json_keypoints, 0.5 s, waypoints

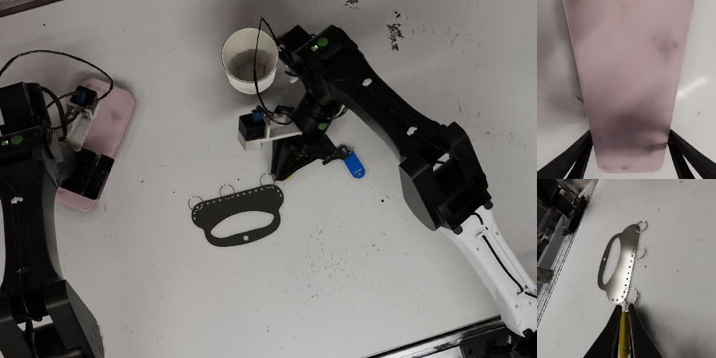R 366 -19 21, -51 62 -59, 83 19 -52, 12. L 465 285 31, 9 -9 -99, -61 -79 1, 90. Camera 189 55 1197, 14 -4 -99, -29 -96 0
{"right": {"points": [427.6, -94.1, 91.9, 352.9, -22.5, 29.0, 379.7, -16.4, 12.2]}, "left": {"points": [454.1, 295.7, 150.2, 431.0, 242.0, 31.8, 498.5, 328.8, 30.3]}}

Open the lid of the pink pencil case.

{"right": {"points": [420.5, -117.2, 129.7, 356.9, -40.0, 60.2, 394.8, -36.1, 42.5]}, "left": {"points": [412.6, 282.8, 150.3, 407.2, 229.8, 31.7, 443.9, 322.8, 30.6]}}
